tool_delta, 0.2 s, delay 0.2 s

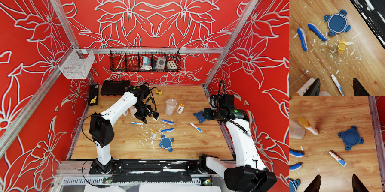R 406 653 395, 3 85 52, 100 2 -9, 51. L 20 682 377, 37 91 -20, -56 5 -82, 51. Camera 873, 0 76 65, 100 0 0

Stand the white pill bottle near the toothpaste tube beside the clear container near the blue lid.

R510505493498506500501 L529507547480510523501
